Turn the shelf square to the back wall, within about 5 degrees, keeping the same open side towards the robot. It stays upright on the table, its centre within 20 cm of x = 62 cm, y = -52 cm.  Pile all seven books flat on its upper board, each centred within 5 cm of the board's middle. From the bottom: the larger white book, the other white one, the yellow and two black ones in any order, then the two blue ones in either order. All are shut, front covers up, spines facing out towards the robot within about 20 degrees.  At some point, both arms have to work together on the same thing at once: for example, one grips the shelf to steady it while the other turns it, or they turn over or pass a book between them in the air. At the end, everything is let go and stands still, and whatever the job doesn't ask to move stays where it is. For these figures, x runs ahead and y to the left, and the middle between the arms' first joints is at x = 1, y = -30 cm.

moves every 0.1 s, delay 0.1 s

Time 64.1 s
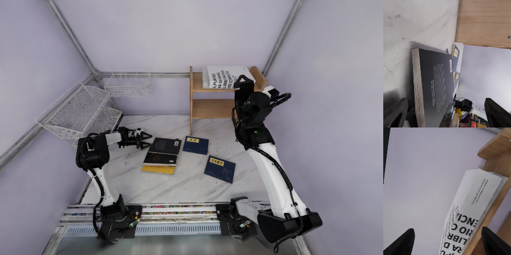C551 R554566366518480596544589510081 L428682368592528526527404508091

R487470468531532435500
R482472467532530435500
R479482477529527438500
R475495489524524440500
R482511506514518452500
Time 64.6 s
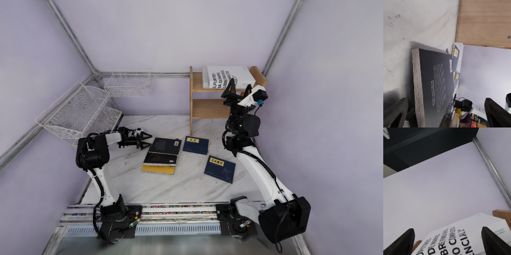C551 R547563361513439578596528506081 L428682368592528526527404508091

R490521517506512464500
R498522532499504483500
R502523546493498497500
R502517551493497502500
R501508547495497503500
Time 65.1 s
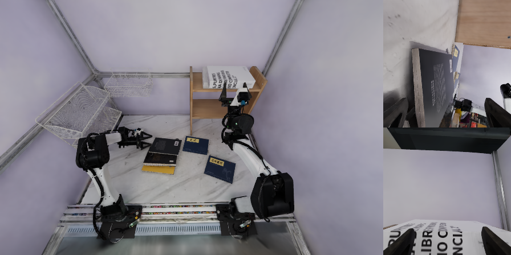C551 R547571374502435576600496494081 L428682368592528526527404508091

R500503538497497502500
R499502534498498501500
R499503532498498501500
R499504532497498501500
R500503522498498501500
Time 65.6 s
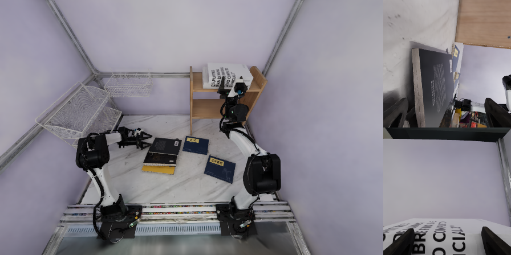C551 R547572389503436577600498495081 L428682368592528526527404508091

R501501512500499501500
R501501491502500501500
R501500476503500501500
R497516461497500497500
R493525449491499494500
